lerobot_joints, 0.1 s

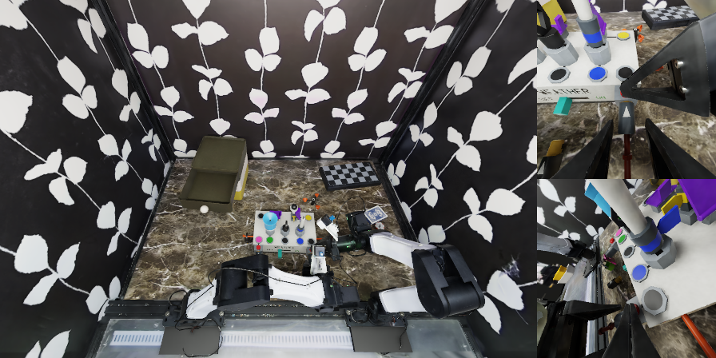R joints 12 81 29 -17 -63 -22, 198 -111 93, -1 91 -42, 71 -29 -64, 0. L joints -88 123 85 -44 -54 -80, 151 -106 70, 80 -4 -60, -5 -100 0, 44. Camera -118 68 886, 63 -1 -77, 0 -100 1
{"right_j1.pos": 12.3, "right_j2.pos": 81.0, "right_j3.pos": 28.7, "right_j4.pos": -16.7, "right_j5.pos": -63.0, "right_j6.pos": -22.3, "right_grip.pos": 0, "left_j1.pos": -87.8, "left_j2.pos": 123.5, "left_j3.pos": 84.6, "left_j4.pos": -43.8, "left_j5.pos": -53.9, "left_j6.pos": -80.4, "left_grip.pos": 47}

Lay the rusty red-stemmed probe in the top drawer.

{"right_j1.pos": 12.5, "right_j2.pos": 81.8, "right_j3.pos": 28.4, "right_j4.pos": -15.9, "right_j5.pos": -61.6, "right_j6.pos": -22.3, "right_grip.pos": 0, "left_j1.pos": -87.1, "left_j2.pos": 123.2, "left_j3.pos": 83.1, "left_j4.pos": -42.0, "left_j5.pos": -53.2, "left_j6.pos": -80.0, "left_grip.pos": 48}
